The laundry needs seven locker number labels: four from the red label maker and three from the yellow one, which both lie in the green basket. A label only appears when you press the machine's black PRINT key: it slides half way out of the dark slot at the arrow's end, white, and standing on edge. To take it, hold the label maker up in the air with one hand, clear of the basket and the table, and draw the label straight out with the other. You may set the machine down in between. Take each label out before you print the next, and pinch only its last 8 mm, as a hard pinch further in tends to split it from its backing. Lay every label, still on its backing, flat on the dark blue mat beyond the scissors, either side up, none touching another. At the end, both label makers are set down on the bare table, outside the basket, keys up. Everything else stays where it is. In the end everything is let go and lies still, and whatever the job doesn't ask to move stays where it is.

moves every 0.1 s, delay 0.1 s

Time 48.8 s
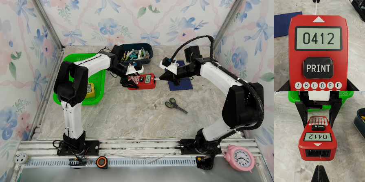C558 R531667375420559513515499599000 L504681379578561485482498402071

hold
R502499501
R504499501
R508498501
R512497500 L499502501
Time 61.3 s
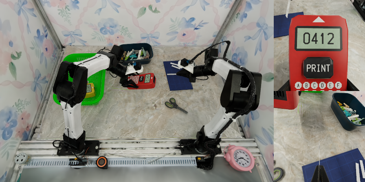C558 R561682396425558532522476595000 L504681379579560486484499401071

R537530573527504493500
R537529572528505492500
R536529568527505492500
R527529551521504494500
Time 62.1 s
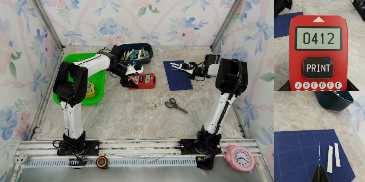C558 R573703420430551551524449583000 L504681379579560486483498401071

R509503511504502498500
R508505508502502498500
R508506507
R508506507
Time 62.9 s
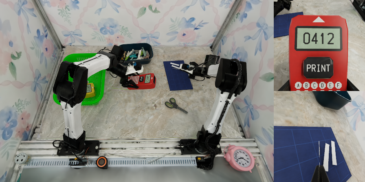C558 R574704423431549553524446581000 L504681379579560486483498401071

R502501502
hold
hold
hold
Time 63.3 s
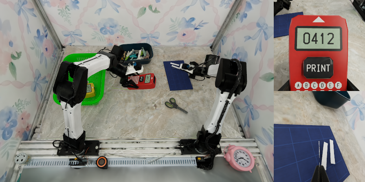C558 R575704423432550554524445580000 L504681379579560486483498401071

hold
hold
R500500500500500501516
R500500500500500501516
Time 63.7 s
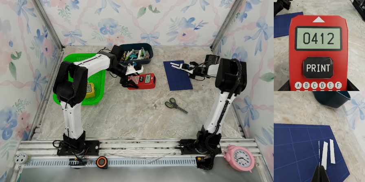C558 R575704423432550554524445580005 L504681379579560486483498401071

R500500500500500501512
hold
hold
hold
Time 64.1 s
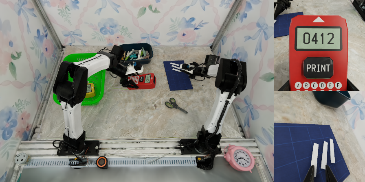C558 R575704424432550555524445580016 L504681379579560486483498401071

R500490498500500501505
R502480497500500501505
R503471496500499501508
R503461495500499500506
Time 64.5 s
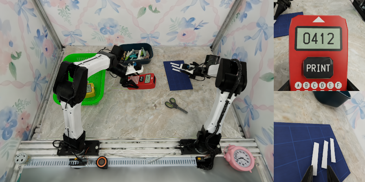C558 R576704423433550554524446581022 L504681379579560486483498401071

R484446484496498499515
R464437470490497499513
R450436459484497498519
R441442451478496498513
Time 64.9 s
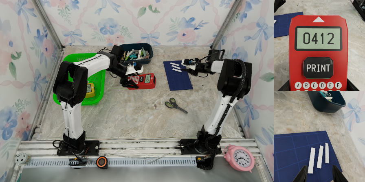C558 R572691419432553551523449583041 L504681379579560486483498401071

R443452447473498498518
R449457446471500497512
R452457444471501496518
R451454443471501496513
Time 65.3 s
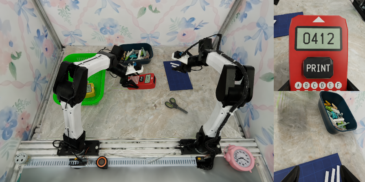C558 R551672405431564533516469594068 L504681379579560486483498401071

R451455444472501496519
R452457444472501496512
R452477455477502496508
R452493466482503496500
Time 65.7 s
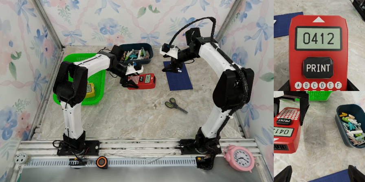C558 R534660394431570518513488598086 L504681379579560486483498401071

R450515481488504496500
R449525495493505497500
R453531506496505498500
R459534510497505498500
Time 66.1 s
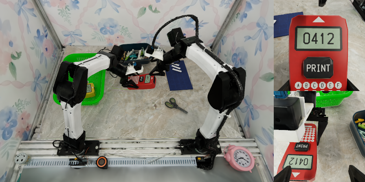C558 R515664388433574508512500599087 L504681379579560486483498401071

R473527509499504499500
R482520507501504499500
R498525503501503497500 L500498500
R507536500501502494500 L500495500
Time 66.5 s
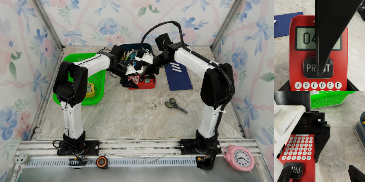C558 R508671390434574509515501599087 L504681379578560486483498401071

R513542497500501492500 L500493500
R517545496499500489500 L502488500
R517537496499500488500 L505484500500502496490
R517533495498501488500 L506480500501502494490
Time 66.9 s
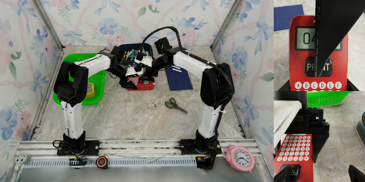C558 R507676390432573510515500599088 L502684379575565486485496401071

R517532495498501488500 L506479501501502493490
R518532495498501488500 L506479501501502493490
R511503495498501492500 L506483501501502493490
R504473496499501497500 L506487501501502493490
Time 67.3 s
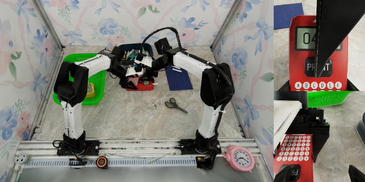C558 R507676390432572510514500599088 L502685379574566486485496401071

R519460486500501498495 L506487501501502493490
R535456473500500500495 L505488502502502493490
R550460453500500504485 L503490503502501495490
R555462439502498509487 L502492503502501496490
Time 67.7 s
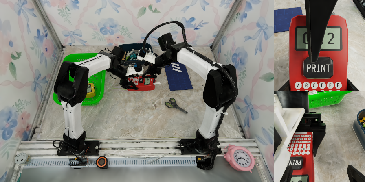C558 R516666387433573512518500598078 L503683378577562485484496401071

R544478438502496512479 L502493503502501497490
R532492446503495514485 L502493503502501497490
R517510466503494514479 L502494503502501498490
R510519481503494513486 L501494503
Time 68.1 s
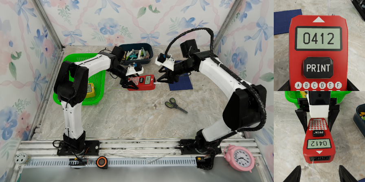C558 R530662372427567514520502598054 L504682378577561484483496401071

R500513494505495510480 L501496502
R495505499506495507487
R492498499506495505493
R494497498504496504500
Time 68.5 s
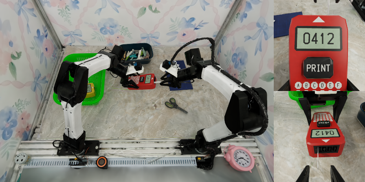C558 R532668371422561514519502598031 L504681379578561485482498402071

R496499495502497502500
R497500493501497502500
R497501493500497502500
R497501493500497502500
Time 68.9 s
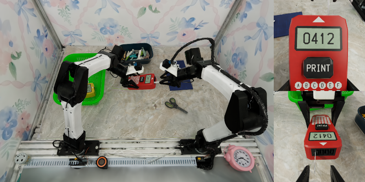C558 R532667372421560514518500598031 L504681379578561485482498402071

R498500494
R498499495
R498499497
R499498498
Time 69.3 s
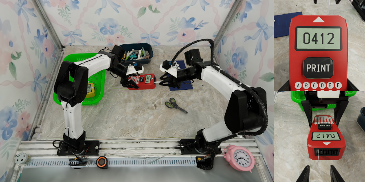C558 R531668370420559512516501599031 L504681379578561485482498402071

R499497499
R500498499
R500498499
R500498499
R500498500
hold
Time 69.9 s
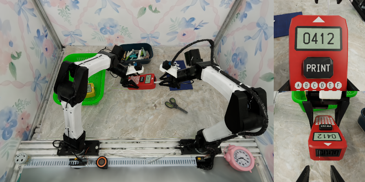C558 R531668370420559512516501599031 L504681379578561485482498402071

hold
hold
R500500500500500499470
R500500500500500499470
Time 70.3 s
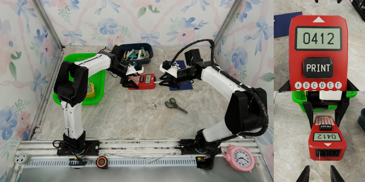C558 R531667370420559512516501599011 L504681379578561485482498402071

R500500500500500499490
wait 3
R502500500
R504499500
R509497499
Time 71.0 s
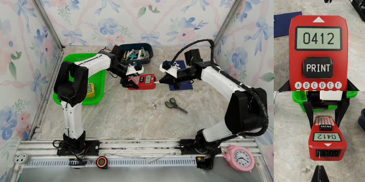C558 R531667370420559512515500599000 L504681378578561484482497402071

R513496499
R520492497
R526489497
R533485496 L497500503
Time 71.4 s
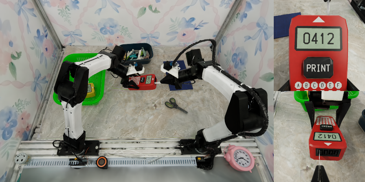C558 R533667369420559511513500599000 L505681378578560484481498402071

R536484495 L497501502
R537496505503501499500 L498501501
R536507516507501499500
R535521532512501498500 L498512515500495509490
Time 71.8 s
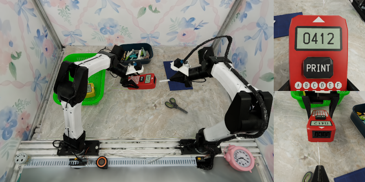C558 R545663371422560516518496598000 L504681379578560485482498402071

R533532545515501498500 L496524531500489517490
R533536553518501497500 L494536545500485524490
R533537557521502497500 L491551549498482529490
R534537558522503496500 L487560543496481531490
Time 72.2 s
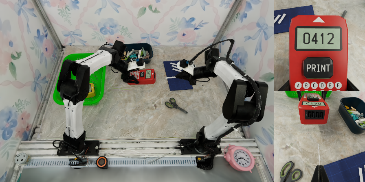C558 R557674386425560528520481596000 L504684392570571496494501400071

R534538559523503496500 L485560537496482530490
R535539559523504496500 L489555522496487522490
R536539559522504496500 L493551510497492514490
R535537557522504496500 L495542501498496509490
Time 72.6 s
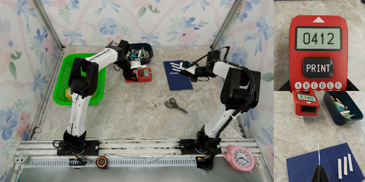C558 R567687402429557542523463590000 L500697401553585502508498400071

R534535555523504496500 L498535500499498506490
R525531543519502497500 L499531498499499505490
R518529531514501498500 L500529498498499504490
R510519519510500499500 L500527496498500504490
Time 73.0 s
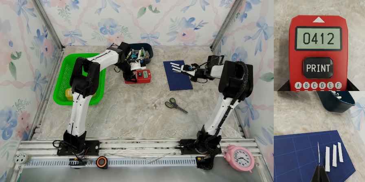C558 R574700414432553551524450583000 L500700402552585504509499400071

R507513513507500500500 L500526496498500504490
R506506509505500501500 L499525495498500504490
R505505506503500501500 L499524495497500504490
R505506504 L499524494497500504490
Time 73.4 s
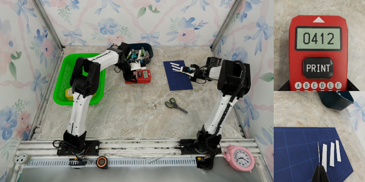C558 R575702416433551554522445580000 L500701402552585504509499400071

R505506503 L499521495498500504490
R505506502 L499514496498500503490
R505506502 L500505499
R504506502 L499503499
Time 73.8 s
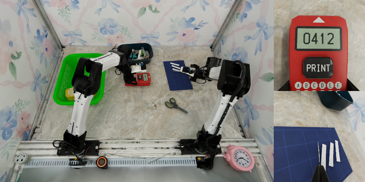C558 R575703417432550554522444580000 L500705401550587502509498400071

R503503502 L499503499
L499503499
L499503499
L499503499
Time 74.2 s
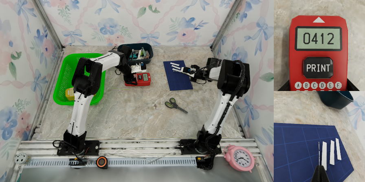C558 R576704417432549554523444580000 L500705401550587502509498400071

L499503499
L499503499
L499503499
L499503499
L499503499
L499503499
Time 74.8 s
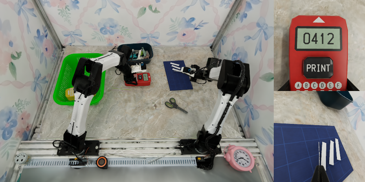C558 R576704417432549554523444580000 L500705401550587502509498400071

L499502499
L499502499
L499502499
L499502500
L499502500
R500500499499501501516 L499502500500499501518
R500500499499501501516 L499502500500499500518
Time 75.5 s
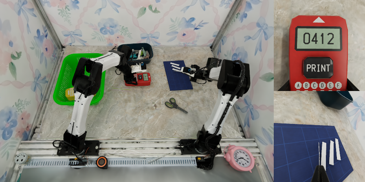C558 R576704417432549554523444580002 L500705401550587502509497400073

R500500499500500500512 L499501500500500500513
L500494500
L500492500
L501492500
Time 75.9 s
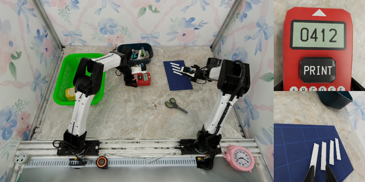C558 R576704417432549554524445580016 L500708401548588501510496401088

R501491498500500500505 L501479501504501497500
R502481497500500500505 L501467501506501496500
R503472496500500500508 L501454502509500495500
R504461497502500500506 L502443503511501494500
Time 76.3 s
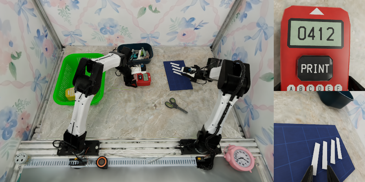C558 R576703416432550553525448581023 L499706400548587502510497401088

R490452491498499499512 L488432500510500496500
R476450483493498498510 L474426495508499498500
R465451475487498498514 L456433488506498501500
R459456472483498497509 L441442485505496503500
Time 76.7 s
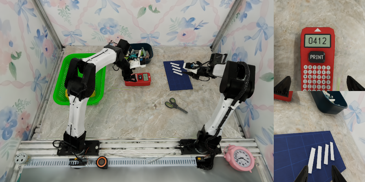C558 R572689413431552551523450583039 L495686399551585510511505401088

R460461470480499497514 L428462481505496504500
R463465468479501497510 L421480477505496505500
R465466465478502496514 L419489475505497506500
R465465464478502496509 L420490477506498506500
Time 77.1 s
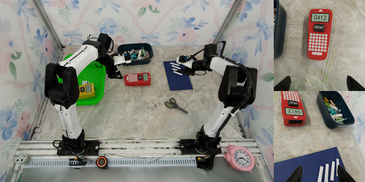C558 R560678406430559540519462590055 L474677393548586516518508402088

R465463465479502496513 L422487479508499505500
R466462465479502496509 L422486478509500505500
R466463463478502495514 L426492477508501505500
R466463462478502495510 L431497477507502505500
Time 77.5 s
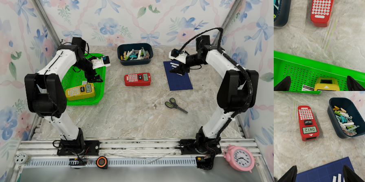C558 R545665397431567526517480597074 L443675386540588525526516405088

R467463461478502495514 L440508478506503504500
R468464460478503495509 L446515479506504502500
R481476469483503495505 L450520481506504501500
R494491479488503496500 L451520485508504501500
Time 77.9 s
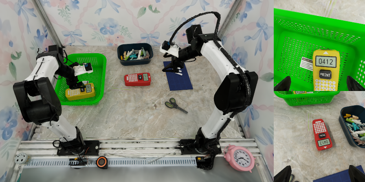C558 R533652388431571514515495599088 L422681378536589527528517406088

R503504487491503496500 L469510493508505501500
R505506492494503496500 L488502500507506500500
R505504495496502496500 L501497504506506499500
R504503497498502496500 L505497504504505498500
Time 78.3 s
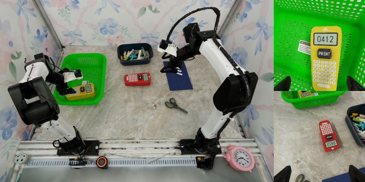C558 R533652385432573510516501599088 L412684376533589531528522406088

R503502498499501497500 L505497503503503498500
L505498502502502498500
L505498501502502498500
L504499501
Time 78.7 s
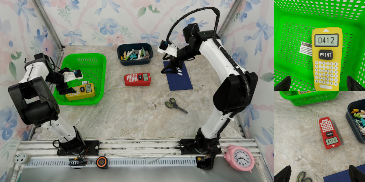C558 R534653385435575510517502598088 L413684376535588532526524406088

R499498500 L502499500
R499498501
R499498501
R500498501
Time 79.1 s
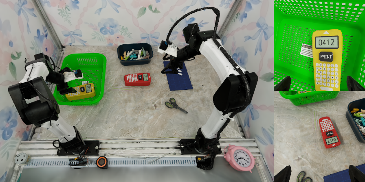C558 R534653385435575510518502598088 L414684377536587533525525406088

R500498501
R500498501
R499498500
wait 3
L500513499495500498500
L501526498490500496500
L501535498487500494500
L500537499486500494500
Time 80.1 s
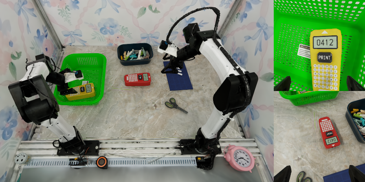C558 R534653385435575510518502598088 L414688376538588528525519405088

L500530500490500496500
L499523502493500497500
L498519503494500498500
L498519504494500498500
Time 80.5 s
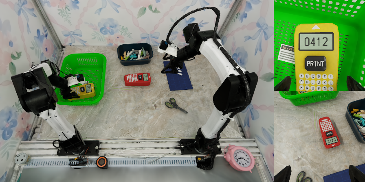C558 R534653385435575510518502598088 L415699374544588517526505404088

L498516505495500498500
L497513505496500499500
L497507506
L497503506
